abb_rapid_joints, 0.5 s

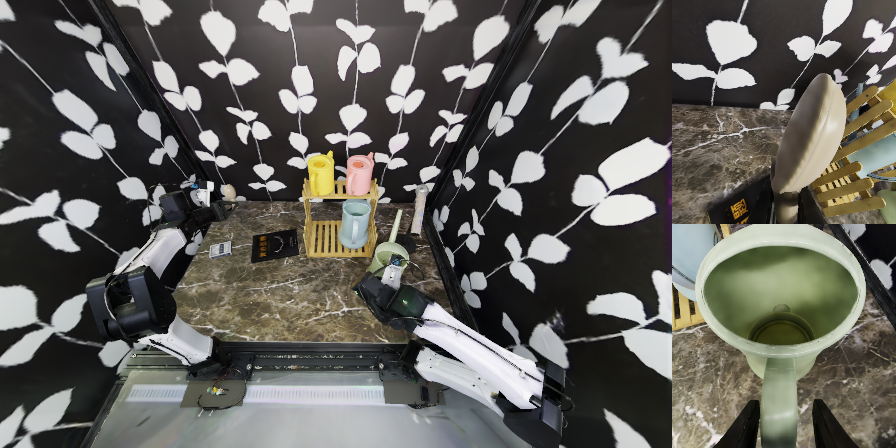R joints 52 57 50 -64 43 61, 208 -230 180, 67 -24 -70, -32 -95 2, 40. L joints 17 99 77 -7 49 -10, 487 328 254, 78 -54 -30, -35 -79 50, 15. Camera -55 -58 799, 64 -1 -77, 0 -100 1
T_ROB_R: MoveAbsJ [51.7,56.7,50.0,-64.0,42.6,60.7], vmax, fine, tool0;
T_ROB_R: g_MoveTo 40.5;
T_ROB_L: MoveAbsJ [17.3,98.7,77.0,-6.5,49.1,-9.8], vmax, fine, tool0;
T_ROB_L: g_MoveTo 14.7;

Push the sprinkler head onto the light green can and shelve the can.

T_ROB_R: MoveAbsJ [50.9,56.5,48.6,-61.5,40.6,60.1], vmax, fine, tool0;
T_ROB_R: g_MoveTo 41.6;
T_ROB_L: g_MoveTo 0.0;
